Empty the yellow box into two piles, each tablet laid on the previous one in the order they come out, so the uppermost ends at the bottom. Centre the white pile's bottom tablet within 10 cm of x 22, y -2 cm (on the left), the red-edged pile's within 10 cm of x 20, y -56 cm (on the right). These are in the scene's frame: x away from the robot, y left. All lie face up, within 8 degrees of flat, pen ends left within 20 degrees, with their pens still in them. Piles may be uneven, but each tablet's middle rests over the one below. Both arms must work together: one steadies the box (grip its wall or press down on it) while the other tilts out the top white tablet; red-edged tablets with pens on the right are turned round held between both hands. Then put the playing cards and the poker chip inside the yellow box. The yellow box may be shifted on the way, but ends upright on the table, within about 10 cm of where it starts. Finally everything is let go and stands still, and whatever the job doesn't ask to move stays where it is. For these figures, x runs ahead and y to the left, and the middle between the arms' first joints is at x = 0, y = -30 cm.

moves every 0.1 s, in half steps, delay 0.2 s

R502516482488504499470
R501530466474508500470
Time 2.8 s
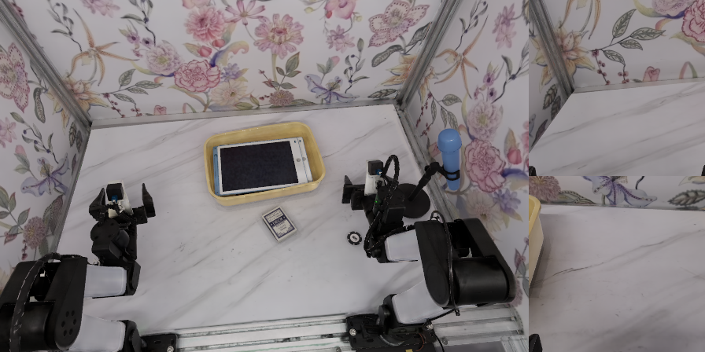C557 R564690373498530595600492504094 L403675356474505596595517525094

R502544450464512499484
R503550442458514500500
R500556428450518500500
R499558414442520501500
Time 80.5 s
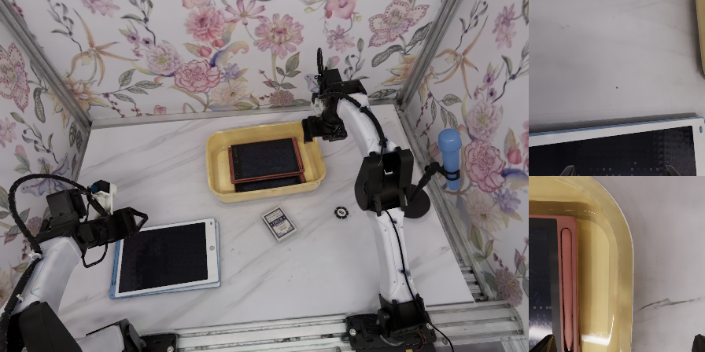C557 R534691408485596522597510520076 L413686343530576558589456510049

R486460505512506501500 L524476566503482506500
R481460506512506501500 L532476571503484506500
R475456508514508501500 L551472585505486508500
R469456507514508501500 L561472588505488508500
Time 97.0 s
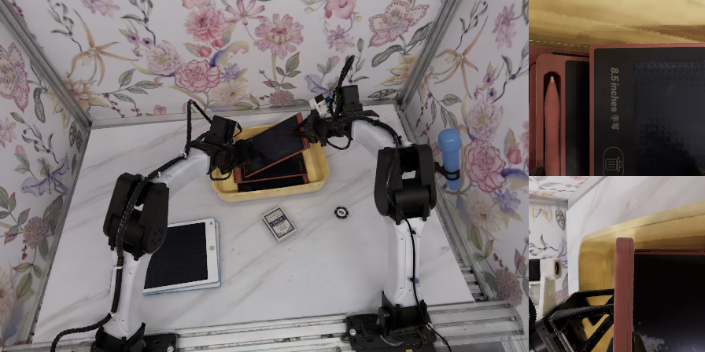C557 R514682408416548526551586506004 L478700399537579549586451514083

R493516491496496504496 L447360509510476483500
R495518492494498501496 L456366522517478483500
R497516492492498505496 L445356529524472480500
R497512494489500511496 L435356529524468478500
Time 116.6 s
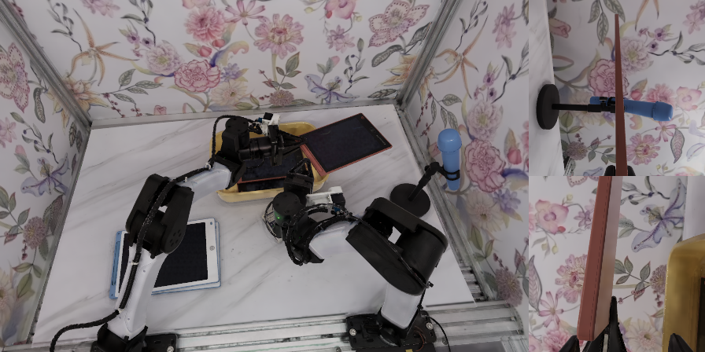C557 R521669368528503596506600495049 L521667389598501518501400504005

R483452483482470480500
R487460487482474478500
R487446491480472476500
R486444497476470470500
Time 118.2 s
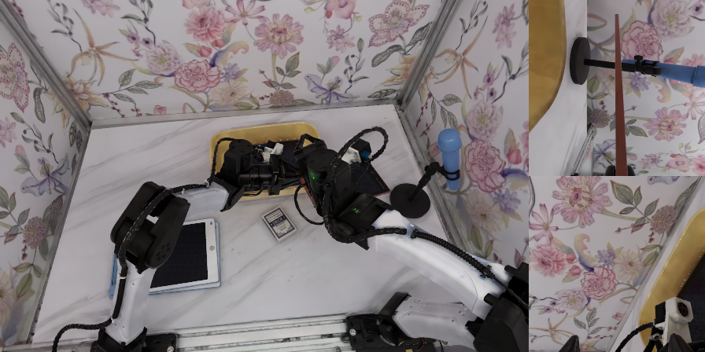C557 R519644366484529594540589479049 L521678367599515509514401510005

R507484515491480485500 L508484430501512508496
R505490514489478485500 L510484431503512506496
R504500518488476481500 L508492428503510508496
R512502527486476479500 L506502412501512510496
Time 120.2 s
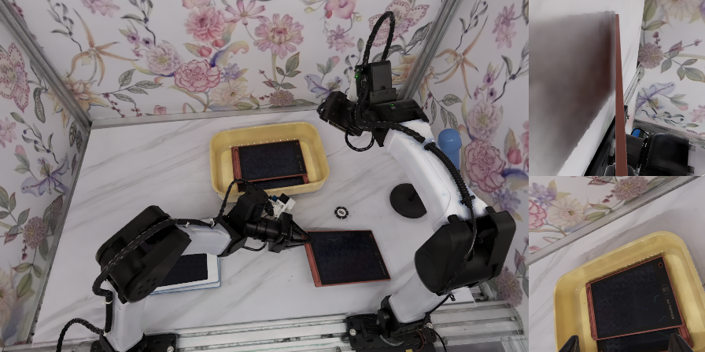C557 R534645391466568565587550493049 L523693329594532490533406509005

R523526516485472469500 L502504496
R516522501488480479500 L500504498
R516518501489484483500
R516514503491488485500
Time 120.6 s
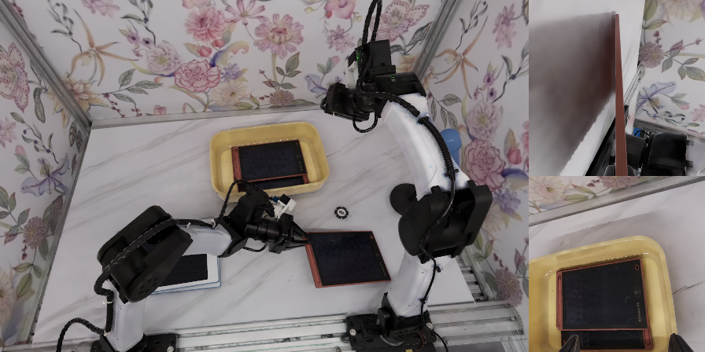C557 R538647398470577556594533506049 L524694328594532490533406508005

R517510512493490485500
R517514513491490485500
R519516514491492485500
R521518514491492483500
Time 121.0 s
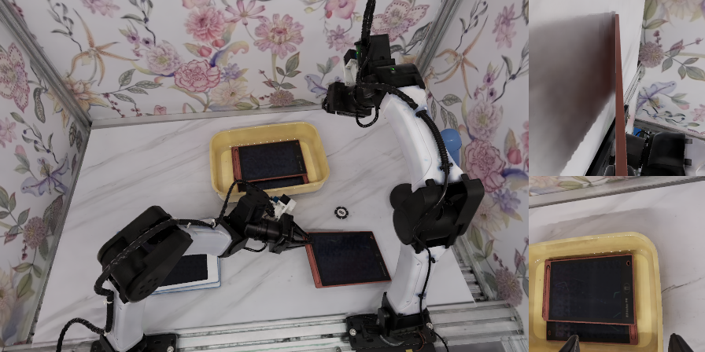C557 R539647399471580552596527512049 L524694328594532490533406508005

R521518508491494485500
R518516502493498489500
R516514497495500494500
R514512497494502496500
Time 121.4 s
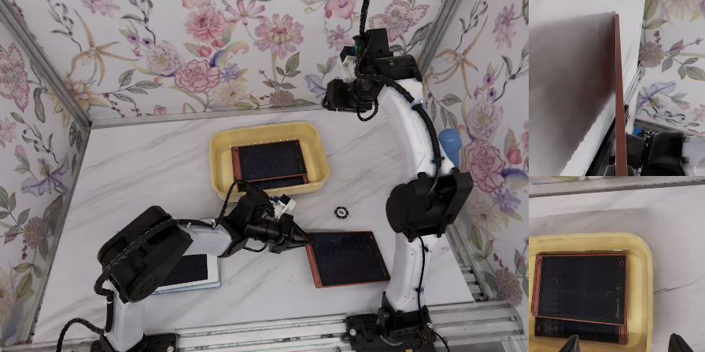C557 R539648401472582550596522517049 L524694328594532490533406508005

R514510499496504496500
R514510501496504496500
R512508503
R508506503
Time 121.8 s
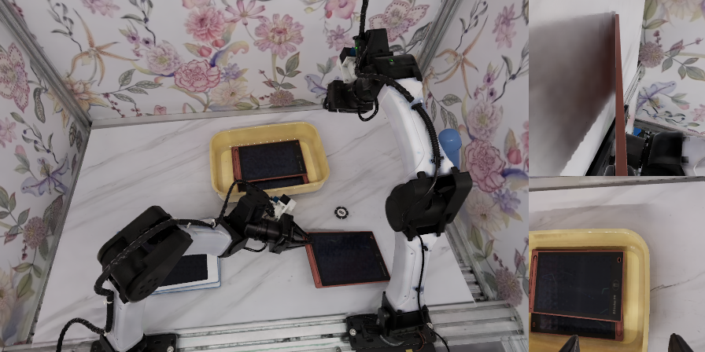C557 R540649401473583549596521516049 L524694328594532490533406508005

R504504502
hold
hold
R498496502
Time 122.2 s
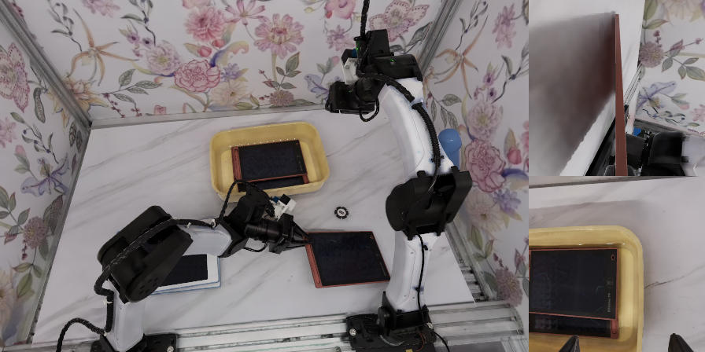C557 R541650401475584548597520515049 L524694328594532490533406508005

hold
hold
hold
hold
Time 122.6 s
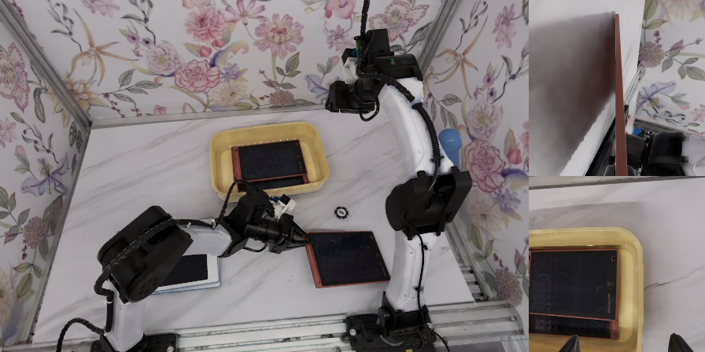C557 R541649401475584548597520515049 L524694328594532490533406508005

L500504502502494504540
L501504506501488508540
L501506506503482510540
L502502504505482510534
L508502505507480517527
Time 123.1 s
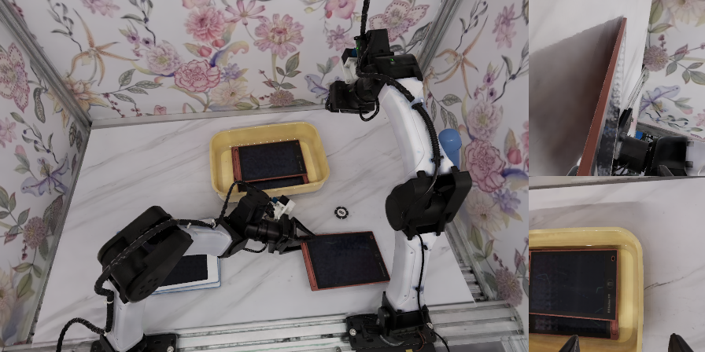C557 R541649401475584548597520515049 L523696329593536493537408511049

L513498509508480523511
L517504508507478531500
L520506506507480535500
L508510501506484543500
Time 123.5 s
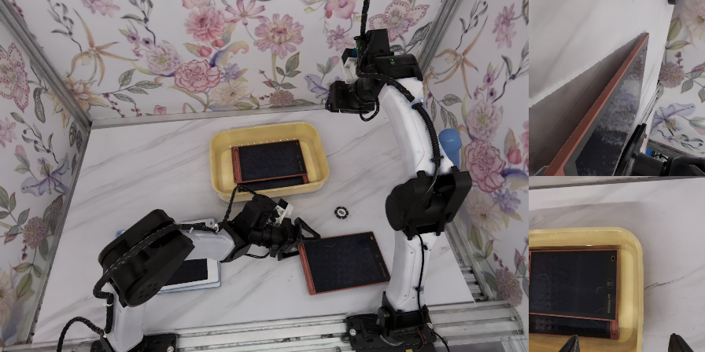C557 R541649401475584548597520515049 L525700329590544500544411513076

L492512499506486549500
L484506503508488551500
L478508500508488553500
L453506492504492551500
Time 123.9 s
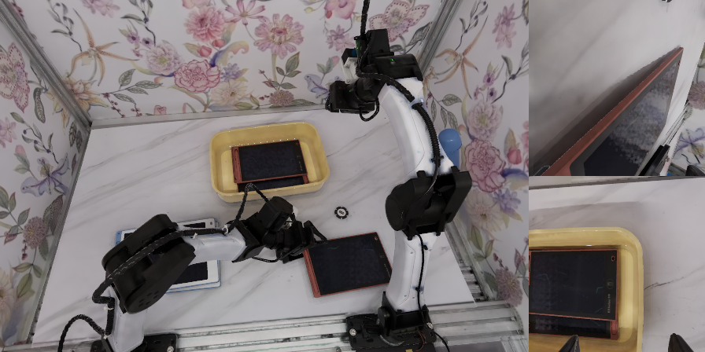C557 R541649401475584548597520515049 L528703328579561505560421515076

L427502486500496546500
R502500502 L421474485498500542500
L429444484498502542500
R492514505498502498500 L438426517505500533500
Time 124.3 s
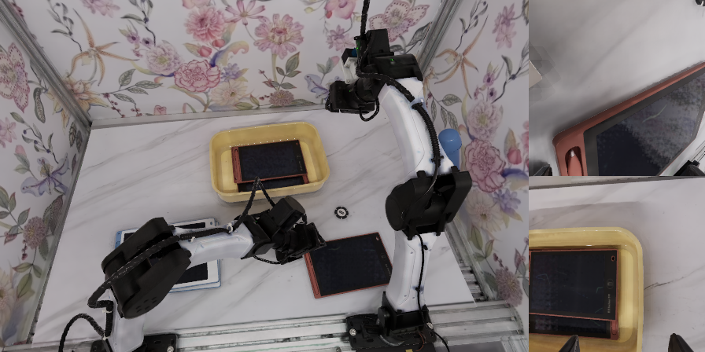C557 R541649401475584548597520515049 L523704326563578506576437517076

R481526506496502496500 L446410546512498523500
R475536510497502494500 L442412565517498517500
R475532508496502496500 L451432554515498515500
R471538506494500496500 L451436552515498513500
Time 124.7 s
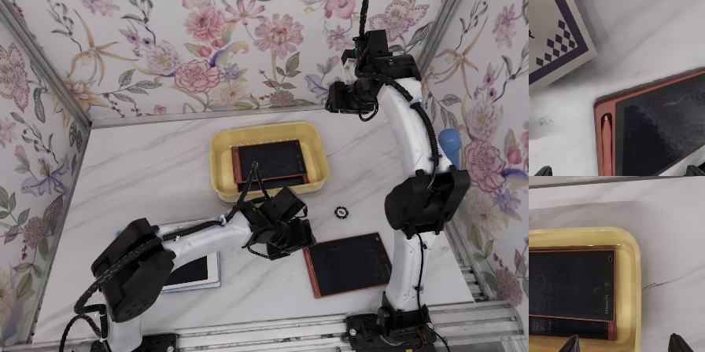C557 R541652402477585548597518514049 L516697329551586506584449518076

R472544504492502495500 L453434552515500513500
R470552503491502493500 L450424566517498515500
R474546502492502495500 L459434559517498512500
R472546502492500495500 L455450560517498513500
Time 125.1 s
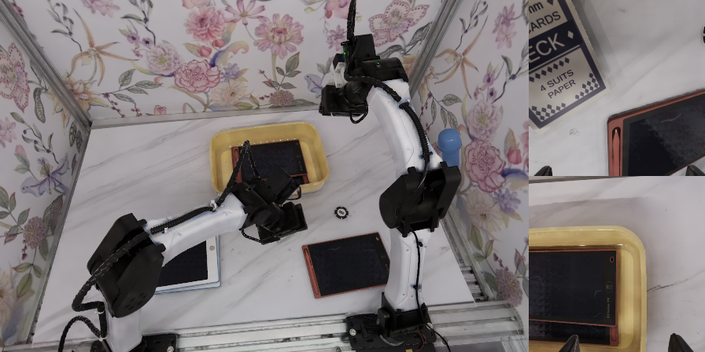C557 R537656403479586546598516514049 L511689338545589511587454517076

R472546502492502495500 L449470560514500519500
R470548503493502493500 L445468574516498521500
R472542502492502495500 L454472564515498517500
R472544502493500493500 L450478564515498517500
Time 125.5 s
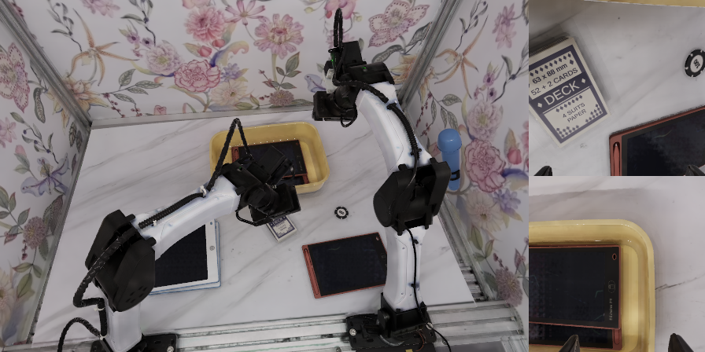C557 R534661403481588544598515514049 L507684346541590516589456516076

R474542502493502493500 L448482566516498519500
R470542503495502494500 L445480580518498522500
R474530504 L454480566517498517500
R474528504496502496500 L452482566516498519500
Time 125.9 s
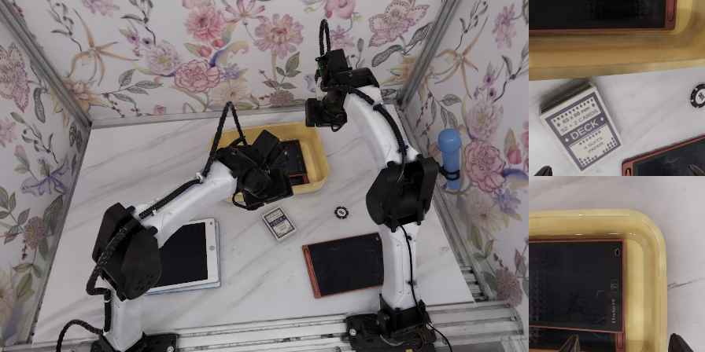C557 R529669404484591539598512514049 L500682357534591523591463515076

R473530506496502496500 L448484568516500521500
R469538507496502496500 L443484581518500522500
R476532502494500496500 L450486564517498517500
R476534502496500496500 L446488566516498519500
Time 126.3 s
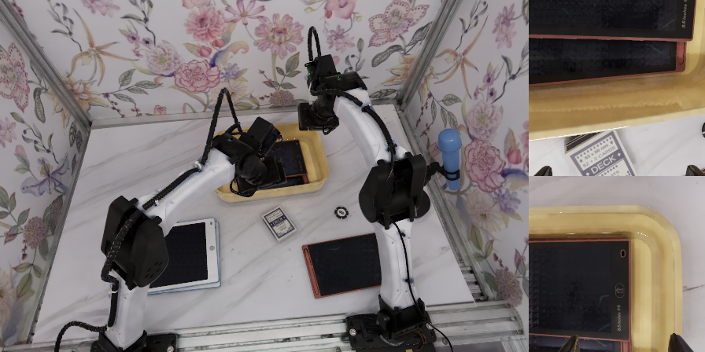C557 R526673405485592537599510513049 L496681366528592528593467514076

R478532504496500496500 L448486568518500522500
R476540504496502496500 L447482584520500522500
R480534504 L450484566516500519500
R482538502496500498500 L446488566516498519500
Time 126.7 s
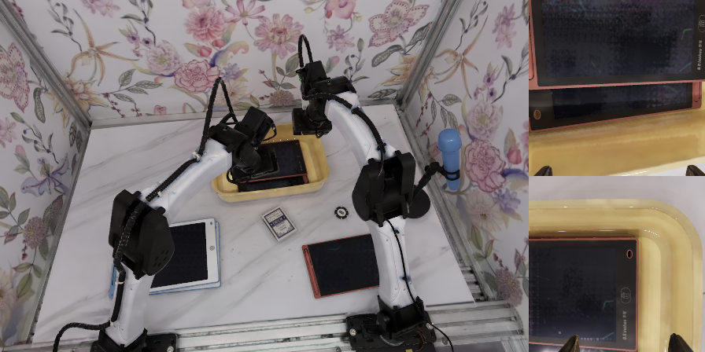C557 R523679406487593535599509514049 L490681376521592534595473513076

R486540503 L446488568518500520500
R488546505496500498500 L447488584522500520500
R490544501 L454488568519500518500
R492554497494500497500 L452500568519498516500
